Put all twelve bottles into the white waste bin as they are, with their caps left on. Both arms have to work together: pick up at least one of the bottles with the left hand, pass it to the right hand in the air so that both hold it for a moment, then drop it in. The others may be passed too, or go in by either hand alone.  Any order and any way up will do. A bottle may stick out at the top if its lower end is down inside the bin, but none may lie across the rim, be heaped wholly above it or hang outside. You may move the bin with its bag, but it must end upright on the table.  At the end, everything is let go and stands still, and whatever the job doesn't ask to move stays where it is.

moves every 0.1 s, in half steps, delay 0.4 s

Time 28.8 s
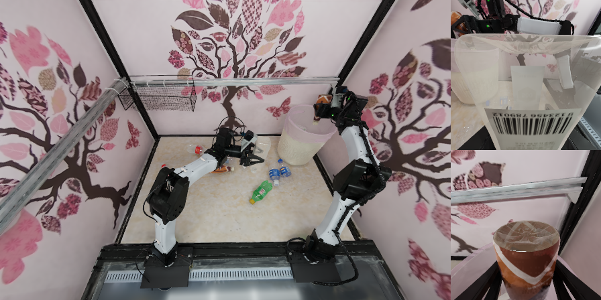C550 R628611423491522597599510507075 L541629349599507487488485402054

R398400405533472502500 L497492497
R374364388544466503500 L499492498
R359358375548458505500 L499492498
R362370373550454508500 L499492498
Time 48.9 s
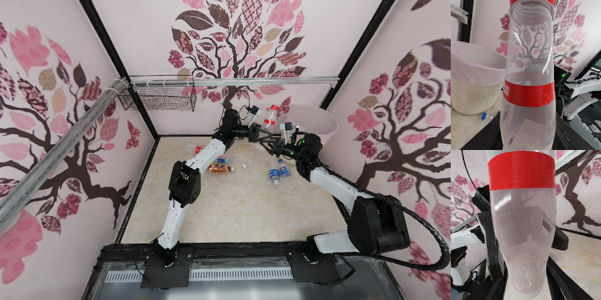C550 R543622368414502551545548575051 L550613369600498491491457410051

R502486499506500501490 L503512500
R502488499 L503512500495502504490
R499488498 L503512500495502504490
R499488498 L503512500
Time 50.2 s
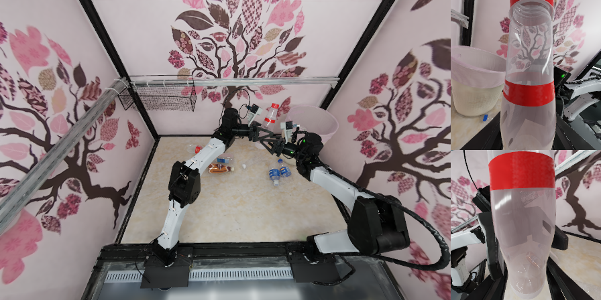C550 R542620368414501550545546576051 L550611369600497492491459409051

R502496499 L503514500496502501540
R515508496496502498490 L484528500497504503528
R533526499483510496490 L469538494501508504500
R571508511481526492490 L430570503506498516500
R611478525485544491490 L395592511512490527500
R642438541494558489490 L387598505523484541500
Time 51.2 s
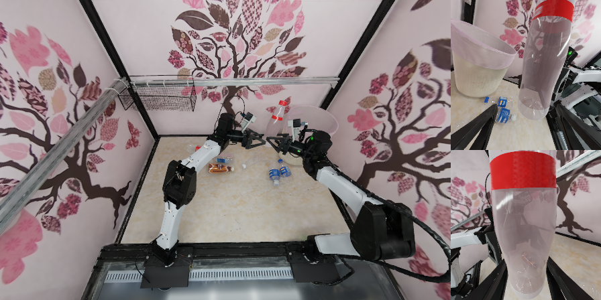C550 R553612369419500559554540574051 L541627368599509490496449414089

R658570598450566489490 L403536505558500571500
R666596604450566489490 L392546516555506574500
R670614606451566491490 L384558523549508576500
R669640602454564491490 L380566531546512578500
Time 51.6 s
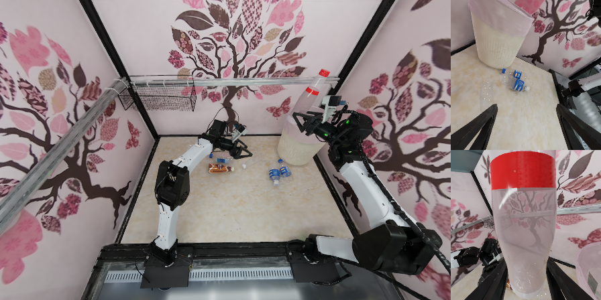C550 R576586375443493582578526557051 L528643366593537497513459410089

R668656597455562493490 L380580537542514579500
R651674586458554496490 L378586541538516580500
R633680574457548499490 L378584544536518579500
R597666555460534502490 L386570544533516571490
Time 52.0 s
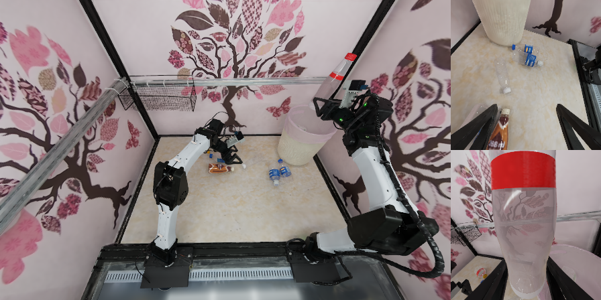C550 R600581389472498596594521528051 L516652364575566502518482403089

R569650539464522504490 L396560544531516565490
R542620525468514505539 L412550538526512554494
R526600515472508507539 L427542534521510545500
R513606497460514515528 L446526532520506533500
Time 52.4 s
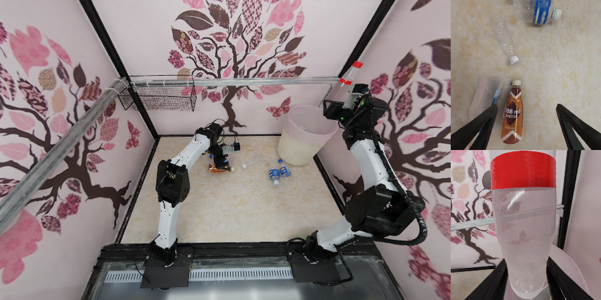C550 R621593400498506600598518501050 L502667365547588503511498401087

R503620482447520523500 L461512535519504523500
R478618454432526530500 L473498533519502513500
R452606426424532537500 L480490535518500509500
R411574398422532538500 L484488534518498506500
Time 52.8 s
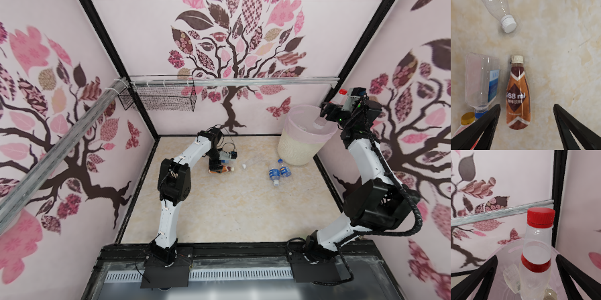C550 R627597403505509599598516493087 L492677366525597504502504400080

R390552378422534538500 L487486534517498504500
R375570380421534539500 L487486534517498504500
R374606388415534539500 L487486531515498503500
R375668414411532537500 L492486528514498501500
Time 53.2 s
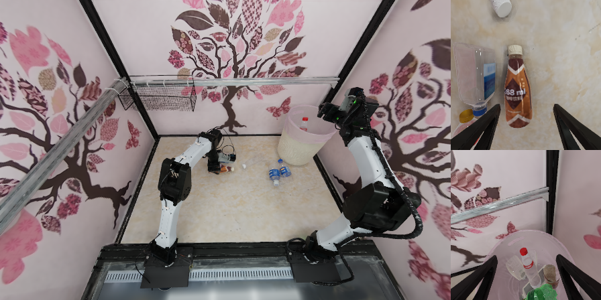C550 R622599399513524596596523481087 L489680366519598505500505400080

R375708437407532532500 L494486521511498501500
R384748463406532528500 L494488515508498501500
R392758475408532524500 L495488509
R410754476416534520500 L497488505
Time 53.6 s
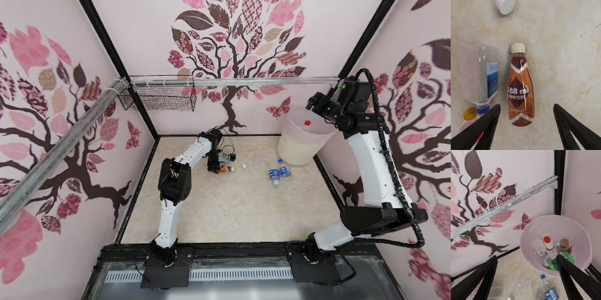C550 R597587386513538591589537472087 L489680368518598508500508400080

R420738472423534519500 L498488501
R429728473429536517500 L502488499
R434730474429534514500 L503490500
R437736474426532511500 L502490499
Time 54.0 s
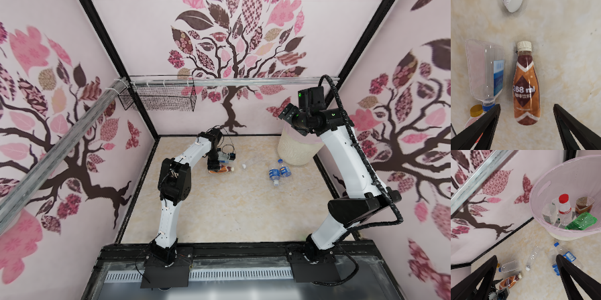C550 R574609384508564577579542456087 L488680370517598511500511401080

R439734470425530510500 L502490499
R446718466427528506500 L502490499
R457702460430526503500 L502490499
R472684453433522498500 L502494499
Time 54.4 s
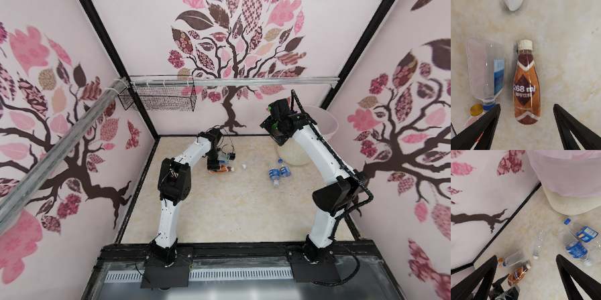C550 R558632387505578562567543440087 L488680370517598511500512401080

R484672446437518492500 L502496499
R499654439440512487500
R508642434443508485500
R518616431449506482500
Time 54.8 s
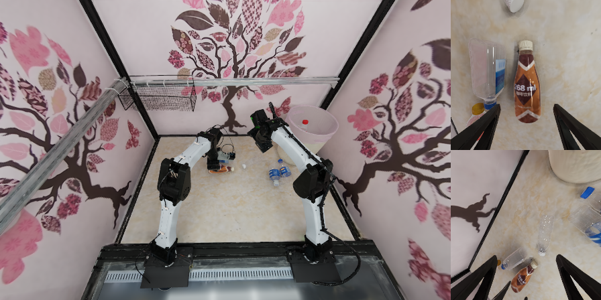C550 R546656392502589547556538426087 L488679370517598512500512401080

R525598430454506481500
R528584427456504482500
R530580429458502480500
R530582429458502480500
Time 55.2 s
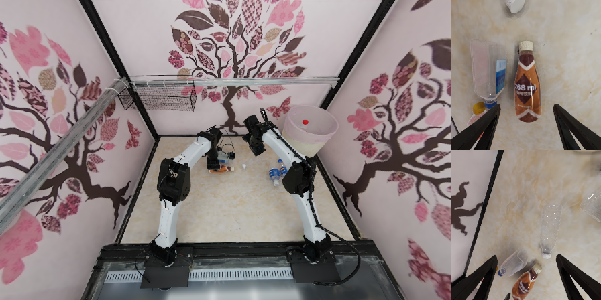C550 R541668394500593538552532421087 L488678370517598512500513401080

R530582429458502480500
R529578432459502482500
R527566439463502484500
R523540450473500489500
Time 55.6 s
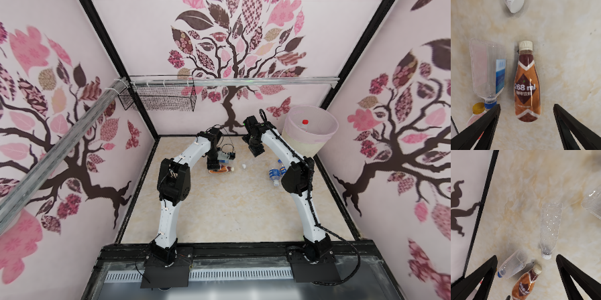C550 R540669394501593537551531420087 L488678370517598512500512401080

R519512464482500491500
R514498476491500495500
R509488485
R505488493
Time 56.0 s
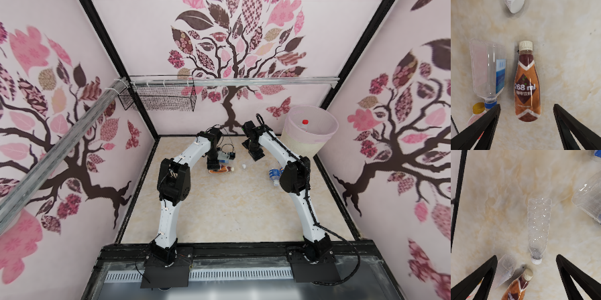C550 R542679389506597525551519416087 L488678370517598512500512401080

R503488497
R501486502
R500484503
R498482504
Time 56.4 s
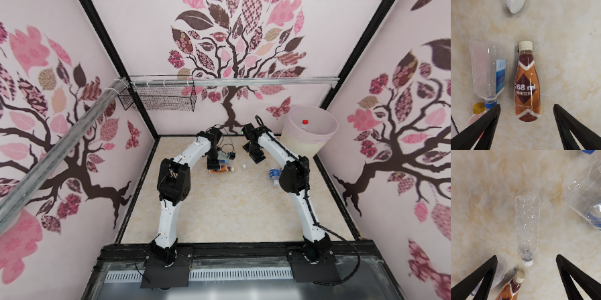C550 R544681385508598519552512415087 L488678370517598512500512401080

R499484506
R499484506
R500488503
R500492503
R500496503
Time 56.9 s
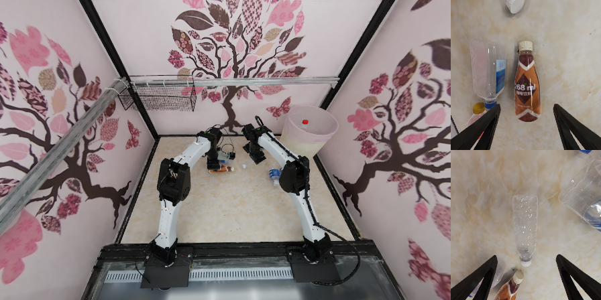C550 R544681384509598518552511415087 L488678370517598512500512401080

hold
hold
hold
R499532514503500500500 L507526512503498497500
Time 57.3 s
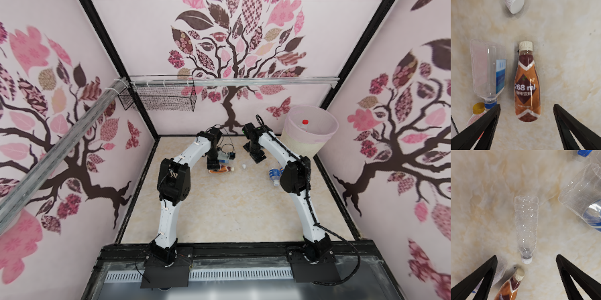C550 R544679385508598519552512415087 L488678370517598512500512401080

R498562525505500503500 L518552524507494496500
R501586523 L519580523505494496500
R502594522503498500500 L516606516500494500500
R502578522503498500500 L514610507494496502500
R505568522 L511610501493498504500
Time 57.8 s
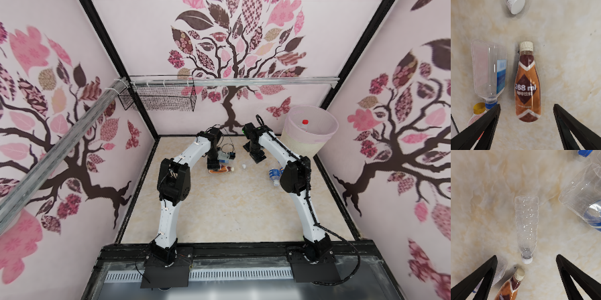C550 R544681385508598520552513415087 L488678371518597514501514401080

R509570514499500498500 L506598495491498505500
R514578504493500498500 L502588493491498505500
R513560503493500498500 L499564493493498504500
R512552498492498496500 L496548493493498504500
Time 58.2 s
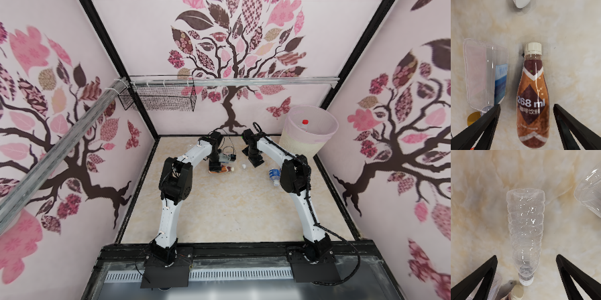C550 R543691386508598520552514416087 L490687373519597516503516401080

R511550494491498495460 L497540490493498504461
R509550492491498495460 L497538490493498504461
R509550492491498495460 L497538490493498504478
R509550492491498495477 L497538490493498504485
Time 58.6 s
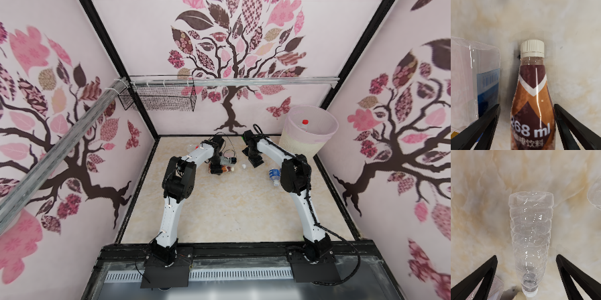C550 R544694388507597523551516416087 L491694373518597515502515401080

R509550492489498496482 L497538490493498504485
R509550492491498495484 L497538490493498504485
R509546492491498495484 L497536490493500504490
R509546492491498495484 L497534490493500504490
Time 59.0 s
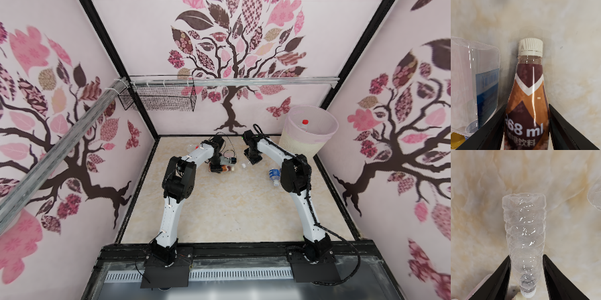C550 R544694388507597523551516416045 L491694373518597515502515401057

R509546492491500495490 L497534490493500504490
R509546492489500496490 L497534490493500504490
R509546492489500496490 L497534490493500504490
R509546492491500495490 L497534490493500504490
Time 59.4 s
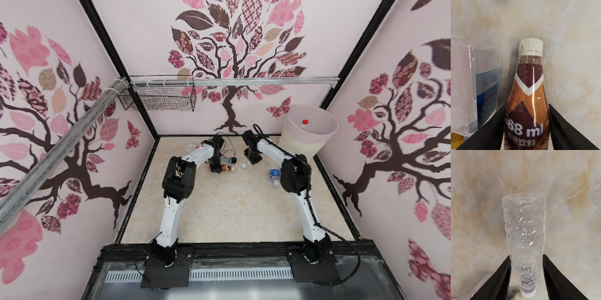C550 R544694388507597523552516416044 L491694373518597515503515401057

R509546492491500495490 L497534490493500504490
R509546492492500496490 L497534490493500504490
R509544492492500496490 L497534490493500504490
R509544492492500496490 L497534490493500504490
R514512489491494492490 L503496479486498499490
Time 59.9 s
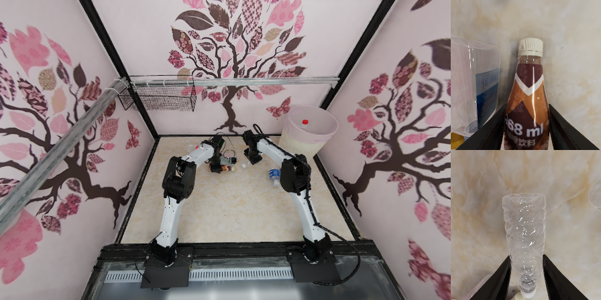C550 R544694388507597522552516416044 L491694373518597515503515401057

R519478485490488488490 L509458467479496494490
R522428495501476486490 L538404471480490472490
R522378508517468486490 L567354481488484450490
R527334514531460487490 L589340489491480432490
R532286520545454489490 L596336488492478424490
R543262521554454490490 L601336487492480418490
R550266523557456487490 L603336490493482415490
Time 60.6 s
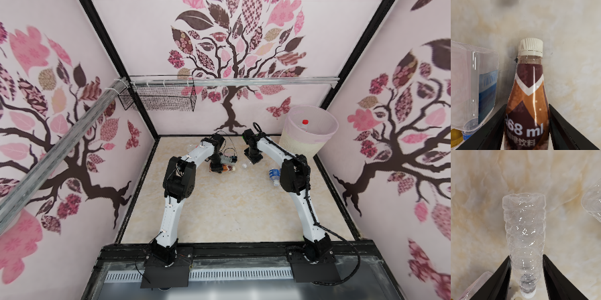C550 R545691388509597521558512419044 L493689372523597509507508401057

R560284526554458484490 L605332492493484413490
R564300525552460481490 L605332489492488411490
R570304525552464481490 L607324485489494411490
R573290526556466480490 L608310486490500410490
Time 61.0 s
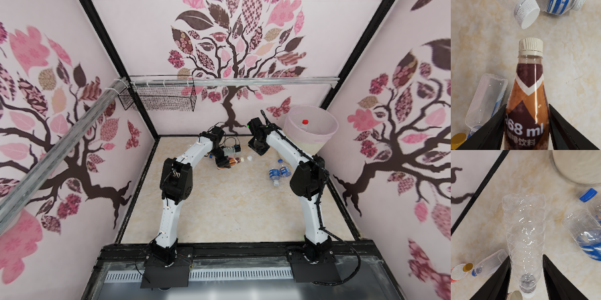C550 R549663390506591541574523437044 L506672370552585507519496402057

R579280523560466482490 L605288486490506410490
R580278522562466480490 L600270483492510411490
R587294527563466479490 L589266479494516417490
R589312536566464477490 L578268475496520423490
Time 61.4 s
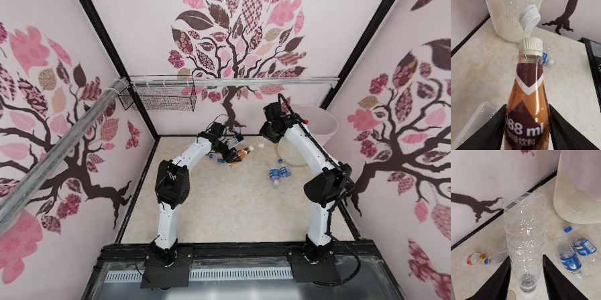C550 R559637393504580560585528456044 L520656370579560508525480405057

R606354540566466474490 L561296476499520436490
R618380546570466471490 L548326479504520445490
R628430527569468467490 L534386488505516462490
R629456513572470464490 L523442497504510476490
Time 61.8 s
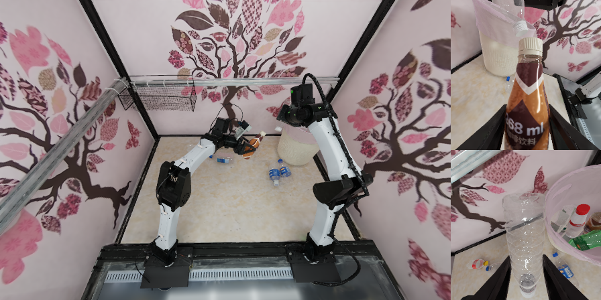C550 R575609398503562578593528474044 L535634369596527503514461409057

R610480489564476468490 L511468501503506487490
R594474482562480472490 L504470502507502489490
R560454485555484478490 L500462500511500491490
R534444488546486483490 L499458498514500491490
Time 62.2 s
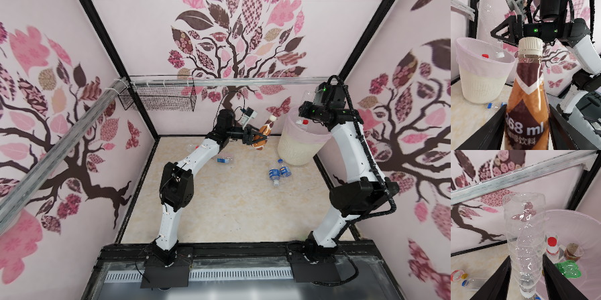C550 R600606402503547588597519486044 L543615367600503494496457410057

R506422495538488487540 L499462498515498493490
R491416495532488489540 L499462498515498493490
R464422485527480498535 L500470500512498493490
R444434473521472506508 L500476500511498494490
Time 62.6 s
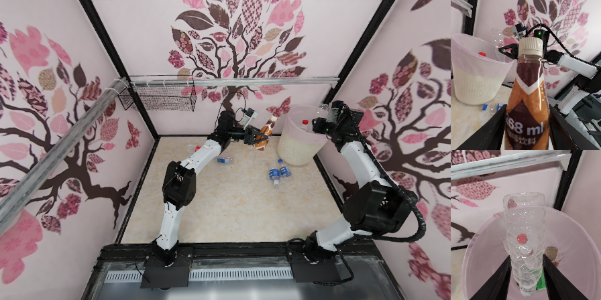C550 R619619398505536593599511490044 L545616367600501492494453412057

R415436451520460515500 L500484500507498496490
R394432434518452522500 L500492500
R363426416520442528500 L499496498
R343420404524434532500
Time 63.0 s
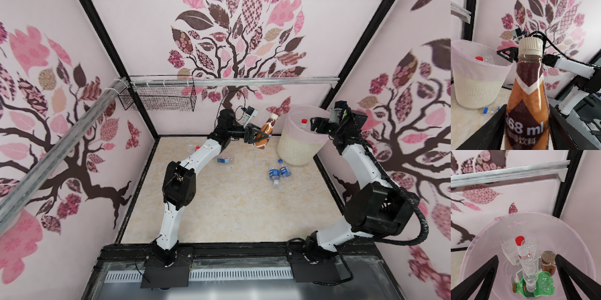C550 R619616398502530595599510495086 L545613367600499492492457410057

R331434393526428535500
R330444388528422537500
R348460387528422537500
R362468386526420535500
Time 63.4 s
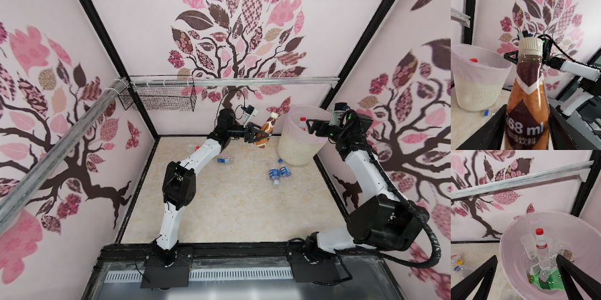C550 R607612389481525595597519514088 L545611367600498492492459409057

R378480393525424531500
R388486398526426525500
R386492431521436519500
R380496459516446513500
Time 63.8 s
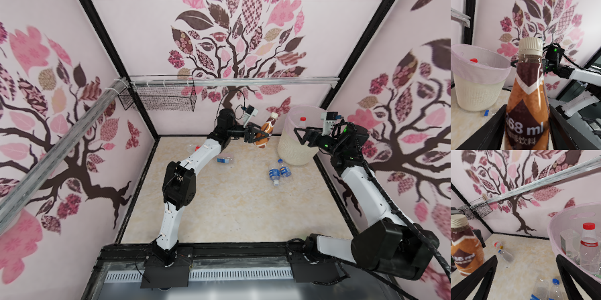C550 R584611374448513585582535545088 L545611367600498492492459409057

R382494486512458508500
R392506504507470505500
R413498514504484502500
R430484522508494501500
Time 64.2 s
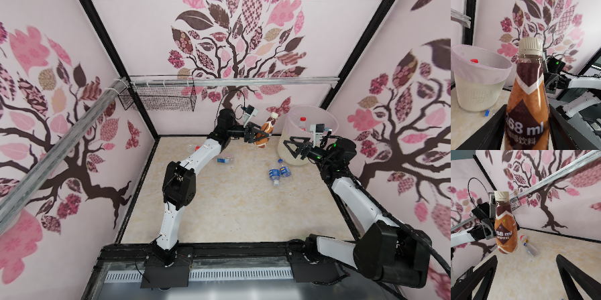C550 R567616363424501565559543569088 L545611367600498492492459409057

R441470520511496501500 L500496497
R445472515510496500500 L500494497
R464476509510496500460 L499496498
R481478505510498500460
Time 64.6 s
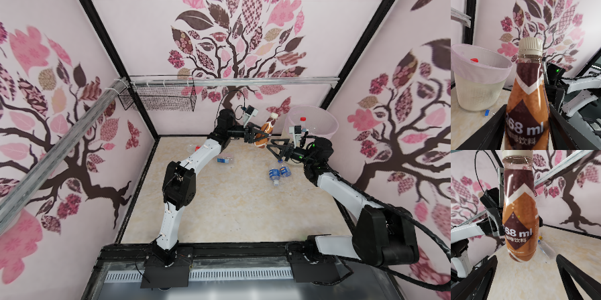C550 R549621363414501550545547576088 L545612367600499492492459409057

R494478502510500500468
R496478501508500501482
R497478503508500501482
R500478503508500501482
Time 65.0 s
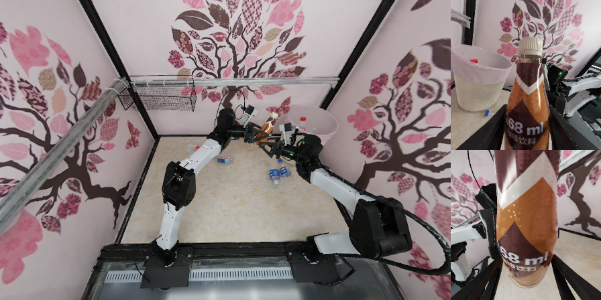C550 R541621365412501548543546577065 L545611367600498492492459409057

R500478503508500501490
R500478503508500501490
R500482503508500501490 L501504502
R500484503508500501490 L503506500
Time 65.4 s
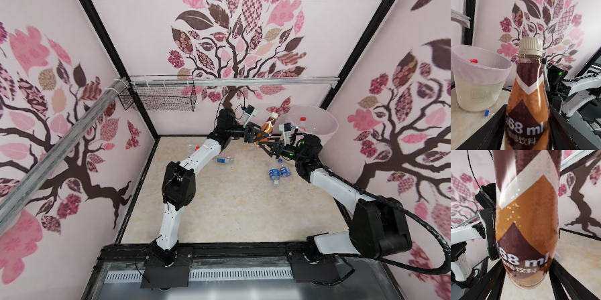C550 R541621365412501548543546578058 L545611367600498492492460409057

R501484502507502502490 L503508500
R500486500507502502490 L503508500
R501486502507502502490 L503508500
R501486502507502502490 L503508500
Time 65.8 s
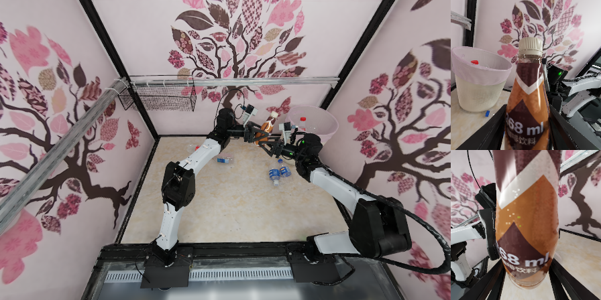C550 R540620365412501547543546578058 L544610367600498493493460409056

R501486502507502502490 L503508500
R501488502507502502490 L503508500
R503488500 L503508500
R503490500 L503510500
R502492499 L503512500494500502490
R500494500 L503514500494502502490
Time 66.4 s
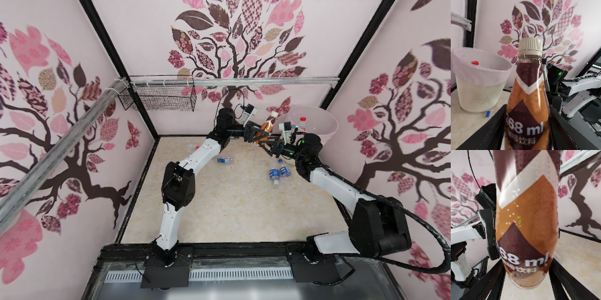C550 R540620366412501548543545578058 L544610367600498493493461408056

R500494500 L503514500494500502490
R502496499 L503514500493502504534
L503514500493502504534
R517508496493502495490 L486526501490502503525
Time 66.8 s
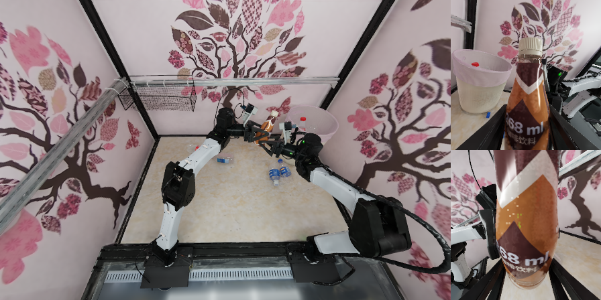C550 R540619366412500548543544579058 L544609367600497493493462408056

R528536490478500489490 L464530504491502502500
R567514509478514482490 L424546521480488504500
R604476529485530479490 L393550534469474507500
R627440551491540474490 L373534545464458506500
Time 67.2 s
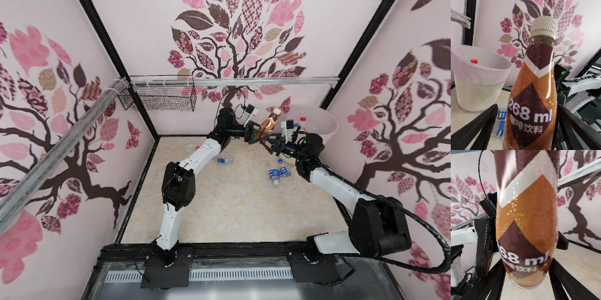C550 R541615367414495550545539581058 L545610367600499493493458409088

R629446562487546469490 L370500550468446503500
R628478576475546466490 L386484544470442501500
R626510590466546465490 L402488542468440503500
R629548609458546467490 L411506542464440504500
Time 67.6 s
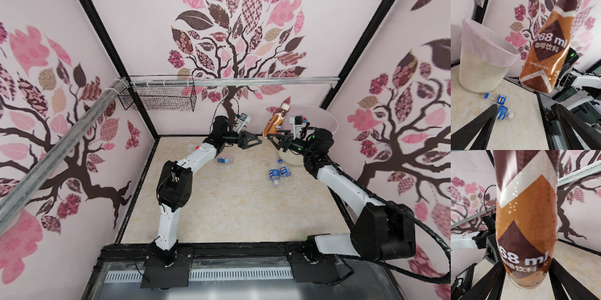C550 R553609371421499561557535574058 L536625369600505498501441419089

R631572615455548467490 L412524547460438505500
R633598618456546469490 L407532551458438506500
R634612615459546469490 L404532550459436507500
R619642604457538476490 L401530550459436507500
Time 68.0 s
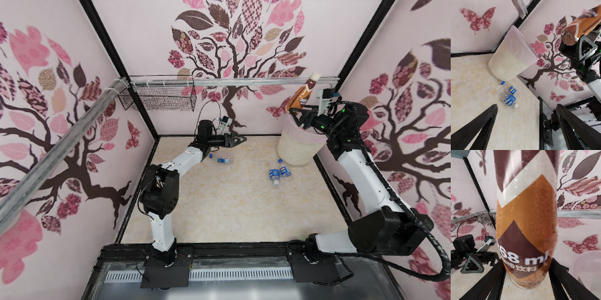C550 R575586384442500581580517557058 L519630375597512523524426438089

R606662594456532482490 L399530547459436507500
R572660565457518489490 L398530545459436507500
R546644543459510495490 L393536544459436507500
R518604516466502500532 L391536543459434507500
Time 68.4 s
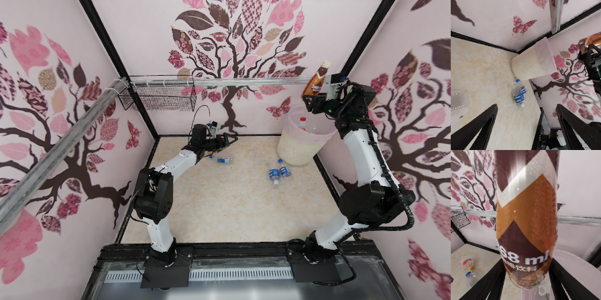C550 R596586404468511594595505532058 L507639380586527544543415469089

R503572500473496502532 L388534546461434509500
R480554488473488499524 L386530550462434508500
R461558481469482497500 L384530554462434508500
R424558474464472491500 L381546554458434509500
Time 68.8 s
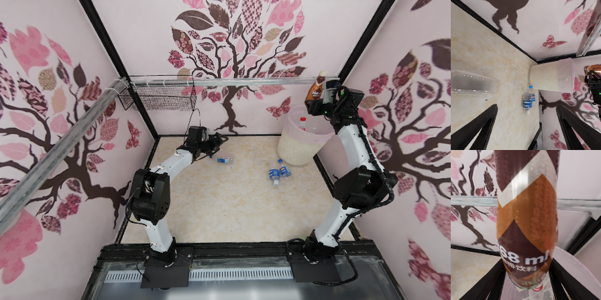C550 R609601417483522596599501517061 L494649385569545557552415505089

R395560467461464488500 L380560549454434510500
R351564464460452483500 L379562545454434510500
R327574463459446482500 L381560541456436510500
R317606464457440479500 L387556539459440510491
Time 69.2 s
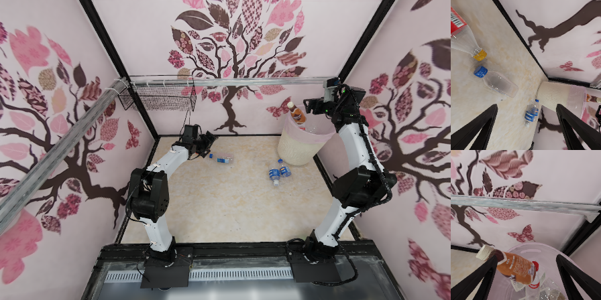C550 R609598416484522596598497517088 L480655391549561563549422538089

R317634464454436478500 L394556535462444511490
R326670462452436480500 L410552530468454508494
R333684461451436481500 L421550524472460507500
R345696454452438483500 L439546517478470508500
